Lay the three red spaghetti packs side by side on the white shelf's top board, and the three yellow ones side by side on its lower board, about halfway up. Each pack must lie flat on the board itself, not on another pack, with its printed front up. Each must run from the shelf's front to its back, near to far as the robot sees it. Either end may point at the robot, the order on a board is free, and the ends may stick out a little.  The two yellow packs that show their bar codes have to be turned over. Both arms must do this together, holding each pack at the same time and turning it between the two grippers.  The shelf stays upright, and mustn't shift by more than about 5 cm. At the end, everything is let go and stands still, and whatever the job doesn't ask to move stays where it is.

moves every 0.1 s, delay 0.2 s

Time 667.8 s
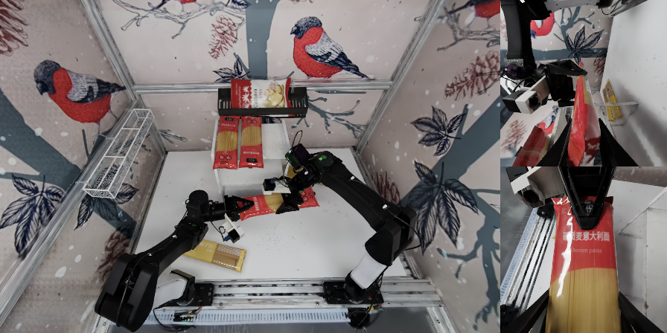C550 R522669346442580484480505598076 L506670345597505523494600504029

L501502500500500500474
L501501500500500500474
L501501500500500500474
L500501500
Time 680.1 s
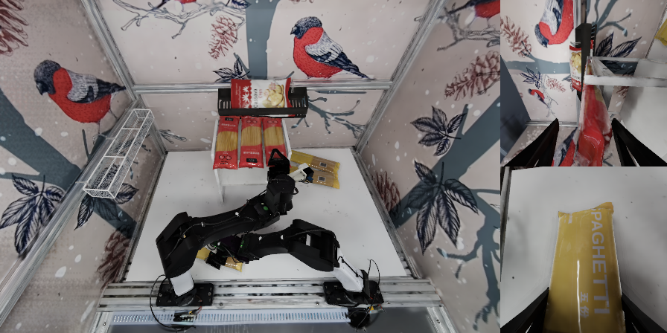C550 R457725322433573515525504597081 L521642379492499600497600501071

R496484499501499502490 L500502500
R495480500501499503490
R494477500501499503490
R493475500501499504490
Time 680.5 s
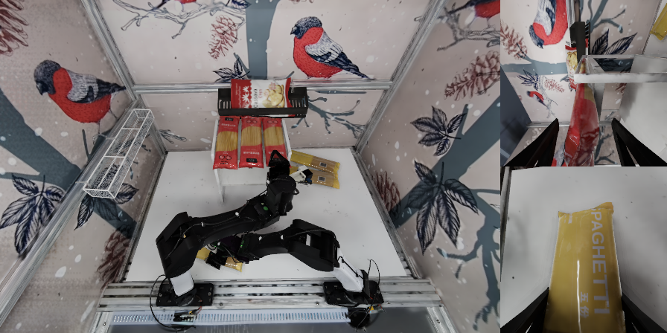C550 R457725322433573515525504597081 L521643379491500600494600499071

R493472500501500505490
R492469501501500506490
R491466501502499506490
R490466501502499506490
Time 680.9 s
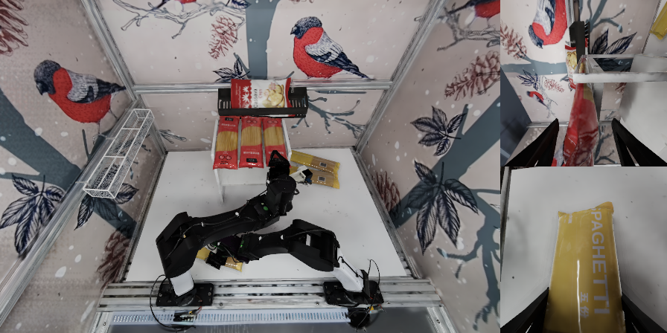C550 R457725322433573514525504597081 L521643379491500600494600499071

R490466501502499506490
R490466501502499506490
R490466501502499507490
R490466501502499507490
R490467501502500507490
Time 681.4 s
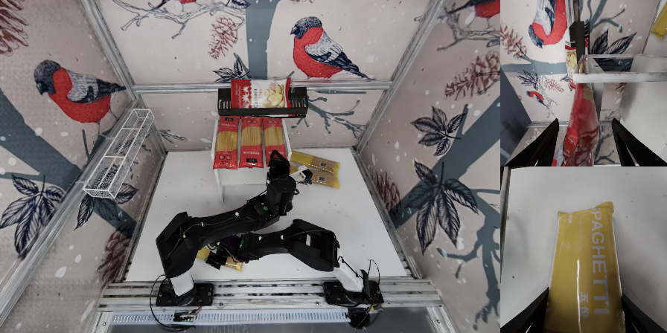C550 R457725322434573514525504597081 L521643379491500600494600499071

R491468501502500507490
R490469501502500507490
R489470502502500508490
R487471504502500509490
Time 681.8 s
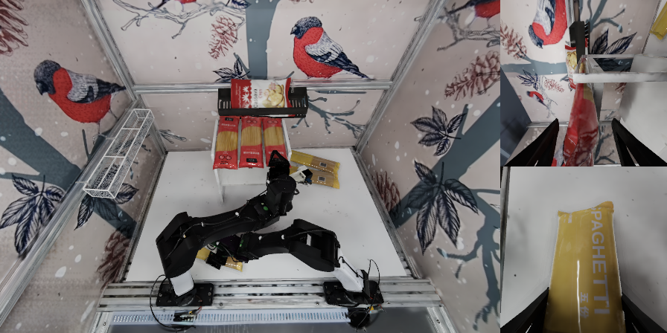C550 R458724321435575513525504597081 L521643379491500600494600499071

R487474505502500509490
R488480505502500508490
R491487505502500506490
R494493504501501504490
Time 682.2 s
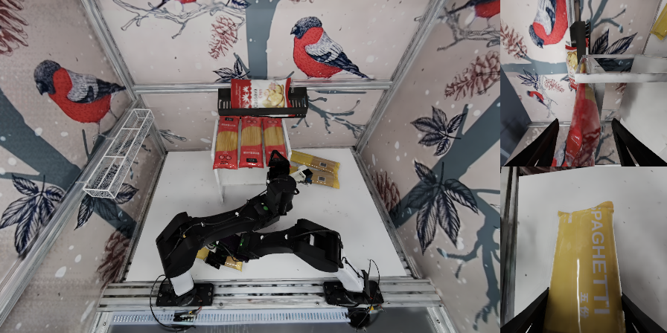C550 R456719322432572514524504597081 L521642379491500600495600499071

R497498503
R498499502
hold
hold
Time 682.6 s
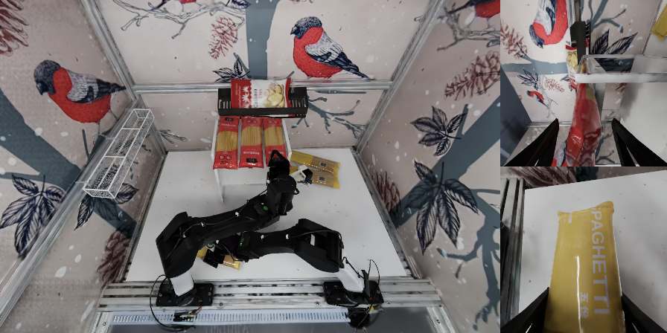C550 R455717322430570515524504597081 L521642379491500600495600499071

hold
R500502500
R501502500
R501503500
